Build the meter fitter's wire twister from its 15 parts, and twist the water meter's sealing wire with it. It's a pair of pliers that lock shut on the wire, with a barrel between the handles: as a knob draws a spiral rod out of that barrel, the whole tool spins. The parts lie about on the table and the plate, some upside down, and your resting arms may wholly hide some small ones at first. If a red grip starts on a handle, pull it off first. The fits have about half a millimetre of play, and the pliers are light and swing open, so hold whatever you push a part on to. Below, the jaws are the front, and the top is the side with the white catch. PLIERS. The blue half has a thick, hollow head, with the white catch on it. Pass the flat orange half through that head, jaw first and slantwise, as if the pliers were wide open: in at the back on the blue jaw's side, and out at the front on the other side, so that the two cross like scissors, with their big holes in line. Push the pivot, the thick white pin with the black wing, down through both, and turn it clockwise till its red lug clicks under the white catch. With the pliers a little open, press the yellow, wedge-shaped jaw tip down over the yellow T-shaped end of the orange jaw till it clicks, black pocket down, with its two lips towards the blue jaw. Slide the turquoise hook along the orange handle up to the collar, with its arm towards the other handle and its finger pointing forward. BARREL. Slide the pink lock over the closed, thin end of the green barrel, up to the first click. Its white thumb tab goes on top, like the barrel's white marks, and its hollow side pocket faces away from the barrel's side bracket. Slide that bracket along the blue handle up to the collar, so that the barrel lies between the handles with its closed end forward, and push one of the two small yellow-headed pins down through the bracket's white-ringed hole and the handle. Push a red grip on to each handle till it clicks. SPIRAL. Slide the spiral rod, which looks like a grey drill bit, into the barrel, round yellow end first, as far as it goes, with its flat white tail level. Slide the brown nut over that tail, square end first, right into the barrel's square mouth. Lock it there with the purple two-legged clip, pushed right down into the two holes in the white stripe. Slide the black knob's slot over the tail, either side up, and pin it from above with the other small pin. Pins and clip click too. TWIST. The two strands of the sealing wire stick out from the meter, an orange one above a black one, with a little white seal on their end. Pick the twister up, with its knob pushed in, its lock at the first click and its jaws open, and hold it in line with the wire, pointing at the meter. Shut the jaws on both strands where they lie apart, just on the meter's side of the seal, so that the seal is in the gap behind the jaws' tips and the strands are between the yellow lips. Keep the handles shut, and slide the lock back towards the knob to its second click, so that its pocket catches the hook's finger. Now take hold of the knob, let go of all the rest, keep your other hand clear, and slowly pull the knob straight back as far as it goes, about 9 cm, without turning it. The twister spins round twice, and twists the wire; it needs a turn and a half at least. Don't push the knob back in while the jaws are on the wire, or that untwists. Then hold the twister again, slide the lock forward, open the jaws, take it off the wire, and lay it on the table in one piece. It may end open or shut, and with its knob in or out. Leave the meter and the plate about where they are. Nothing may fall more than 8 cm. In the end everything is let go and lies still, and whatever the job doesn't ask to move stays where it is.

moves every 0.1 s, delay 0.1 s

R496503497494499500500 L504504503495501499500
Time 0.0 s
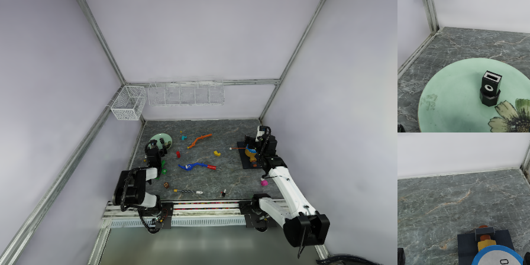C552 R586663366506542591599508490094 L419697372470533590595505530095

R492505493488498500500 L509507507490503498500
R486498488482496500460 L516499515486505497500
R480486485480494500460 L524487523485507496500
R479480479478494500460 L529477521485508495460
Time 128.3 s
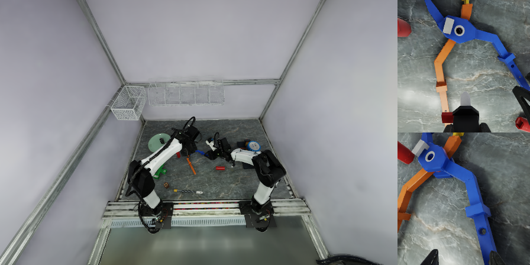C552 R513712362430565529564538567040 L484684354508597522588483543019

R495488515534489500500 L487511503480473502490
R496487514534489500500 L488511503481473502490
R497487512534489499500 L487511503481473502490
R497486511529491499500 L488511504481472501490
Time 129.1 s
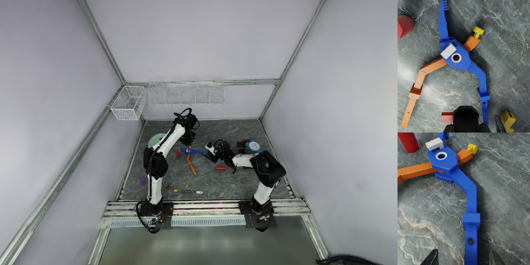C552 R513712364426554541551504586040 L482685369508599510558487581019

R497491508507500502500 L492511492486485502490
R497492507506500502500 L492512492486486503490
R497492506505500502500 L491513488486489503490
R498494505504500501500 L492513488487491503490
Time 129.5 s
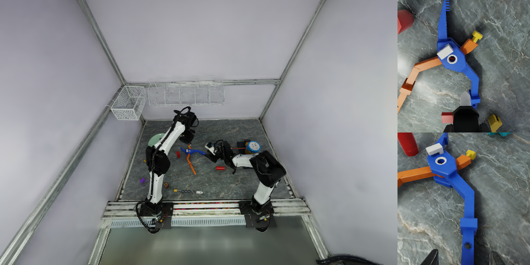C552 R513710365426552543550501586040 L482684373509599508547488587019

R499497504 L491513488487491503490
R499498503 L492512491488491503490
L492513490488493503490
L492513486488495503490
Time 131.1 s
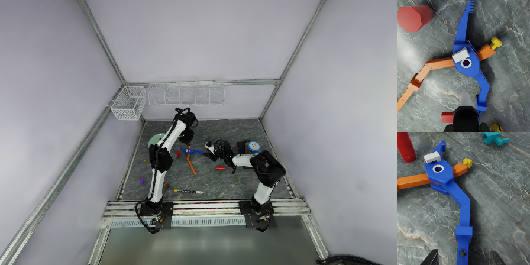C552 R513709366425550544551499586040 L480687371506600498539499592019

hold
R497504502500501501500
R494506505
R490510507
R488508509
R486505508501502503500
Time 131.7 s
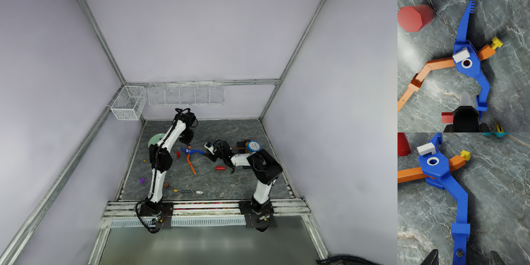C552 R511715368427552544551500586040 L480688371506600498539500592019

R488501506502501503500
R490499506502501503500
R491497506502501503500
R490498505
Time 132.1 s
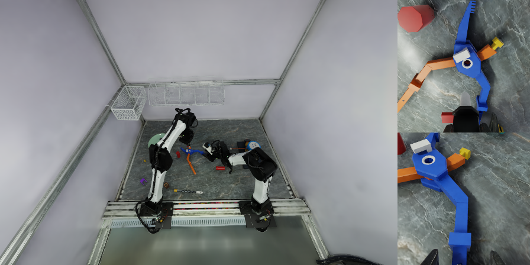C552 R509716369427552544552500585040 L480688371506600498539500592019

R490499504
R490500503
R490500504501500502500
R493498503
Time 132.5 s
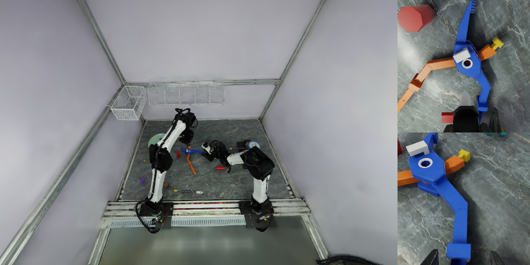C552 R507718370427552544552500586040 L480688371506600498539500592019

R494496502
R496495500
R496496500
R496496500
R496496500
R497496500
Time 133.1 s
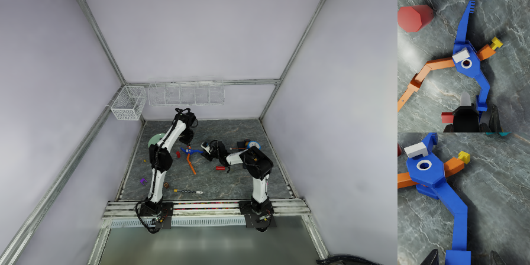C552 R506718371426551544552500586040 L480688371506600498539499592019

R499497500
R500499500
hold
hold
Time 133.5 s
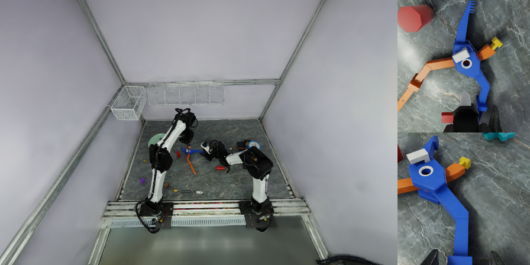C552 R505717371426550545552500585040 L480688371506600498539499592019

hold
hold
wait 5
R501501499499500499460 L501509504501500499490
R501501499499500499460 L502517508502500499490
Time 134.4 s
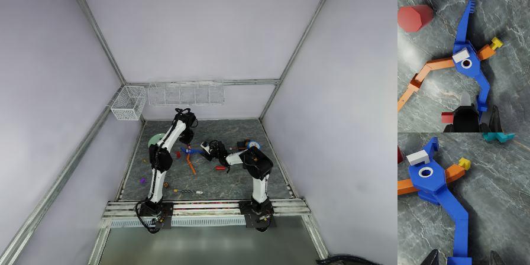C552 R505717371426549545552500585018 L480688371506600498539500592019

R501501499499500499481 L502516508503501499490
R501501499499500499483 L502513509504501498490
R501501499499500499483 L501510508504500498490
R501501499499500499483 L501508506503500499490
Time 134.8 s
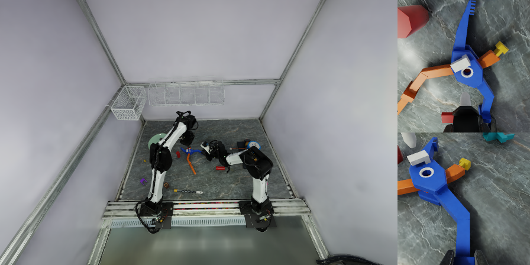C552 R505717371426549545552500585017 L480696372506600497539500592019

L500507506503500499490
L499506505
L499505504
L498503503
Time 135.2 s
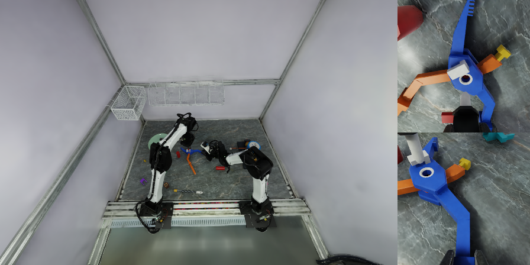C552 R505717371426549545552500585017 L480699372506600497540500592019

L498501502501500500490
L497501500
L497500501
L497500501
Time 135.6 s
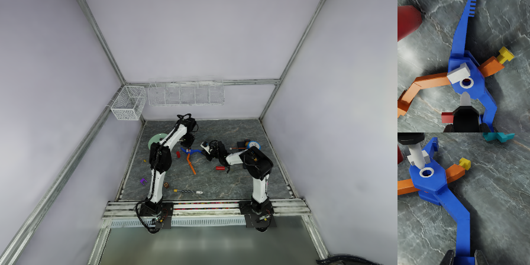C552 R505717371426550545552500585017 L480701371506600497540500592019

L497498501
L498496502
L498496502
L498496502
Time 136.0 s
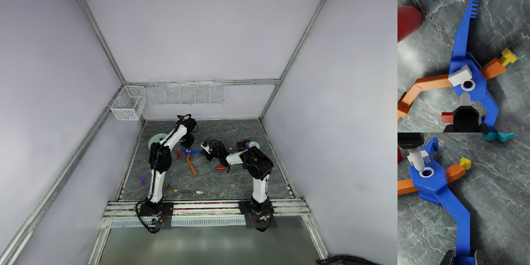C552 R505717371426550545552501585017 L480701371506600497540500592019

L498496502
L499497501
hold
hold
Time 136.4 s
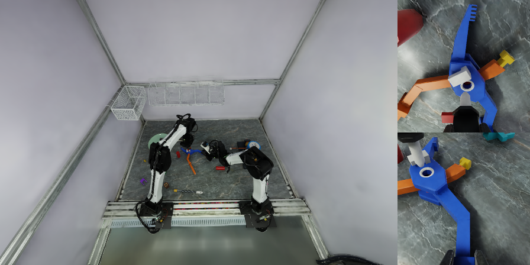C552 R505717371426550545552501585017 L479700372506600498540500592019

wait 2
L501501501500499501490
L500502501
L501504502501498503490
L501506502501498504490
L502507501501498503490
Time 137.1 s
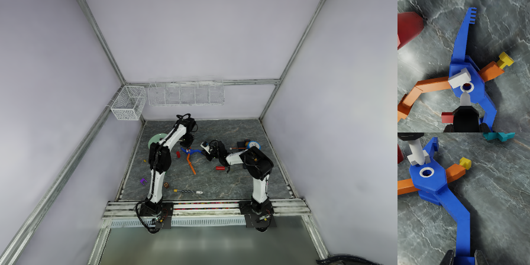C552 R505717371426550545552501585017 L479700372504600499539500592019

L502508501500498503490
L503508500
L504508499
L505508499
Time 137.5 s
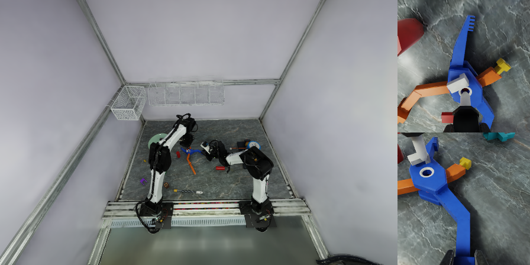C552 R505717371426550545552501585017 L478700373503600500538499593019

L505508498
L505508498
L505508498
L504508499
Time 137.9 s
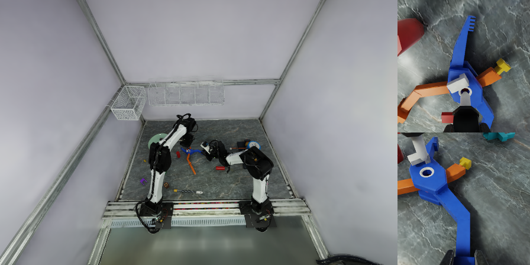C552 R505717371426550545552501585017 L479700373502600500538499593019

L502507500
L501507500
L500506501
L500503501
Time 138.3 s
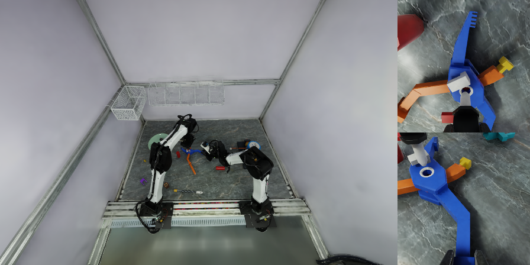C552 R505717371426550545552501585017 L479702372501600499537500593019

hold
hold
hold
hold
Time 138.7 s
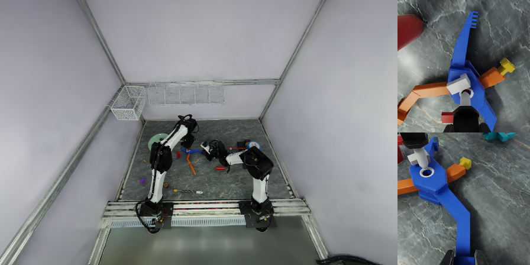C552 R505717371426550545552501585017 L479702372501600499537501593019

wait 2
L501500499
L502501499
L502501499500501499490
L503501499
L502501498
L502501498
L502501498
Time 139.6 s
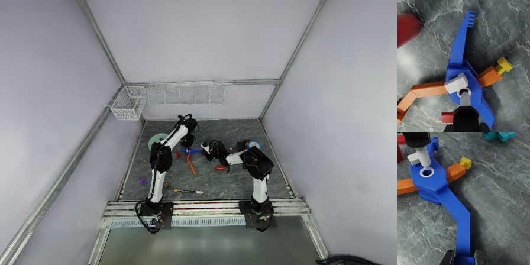C552 R505717371426550545552501585017 L480702373502600500537500593019

L502501497
L502501497
L501501497
L500501497
L500501497
hold
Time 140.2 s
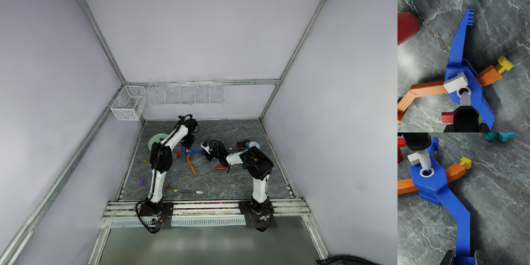C552 R505717371426550545552501586017 L480703372502600499538500593019

hold
hold
hold
hold
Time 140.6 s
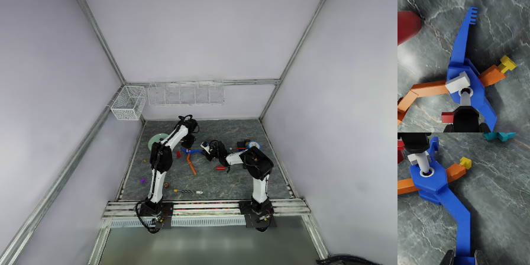C552 R505717371426550545552501586017 L480703372502600498538501593019

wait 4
L499500501501500501490
L499502502
L499503503
L499504503
L499506502
L498507501
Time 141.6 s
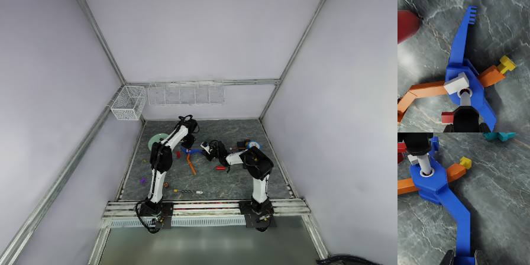C552 R505717371426550545552501586017 L480704372502600499538500593019

L499505501
L500502500
hold
hold
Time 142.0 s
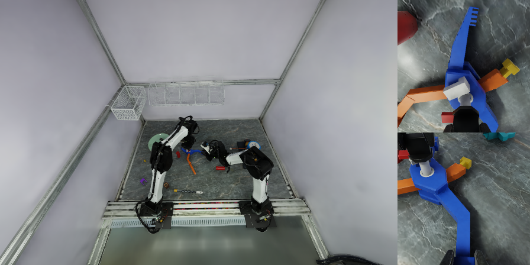C552 R505717371426550544552501586017 L480705372502600499538500593019

hold
hold
hold
hold
hold
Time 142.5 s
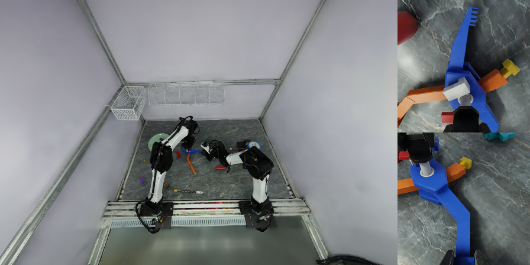C552 R505717371426550544552501586017 L480706372501600499538500592019

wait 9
L499504500
L498507501499500502490
L498509501
L498509501
